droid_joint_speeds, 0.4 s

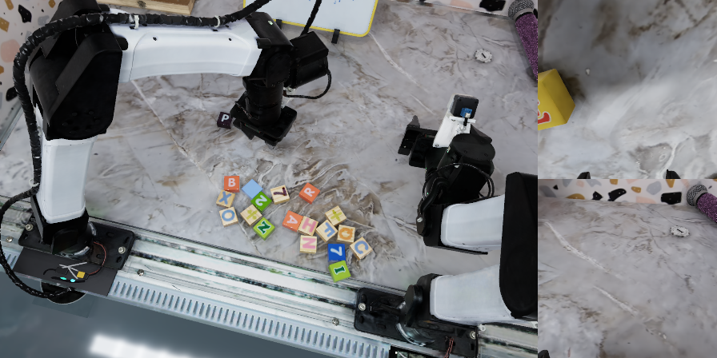R joints 3 86 9 58 5 -3, 346 -300 82, 95 -3 -32, -1 -100 8, 94. L joints -48 119 92 -64 0 -31, 261 21 51, -2 2 -100, -28 -96 -1, 40. Camera -103 -76 697, 40 9 -91, 23 -97 0

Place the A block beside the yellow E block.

[0.00, 0.00, 0.00, 0.00, 0.00, 0.00, 0.00, -0.32, -0.01, -0.02, 0.00, 0.01, 0.18, 0.57]
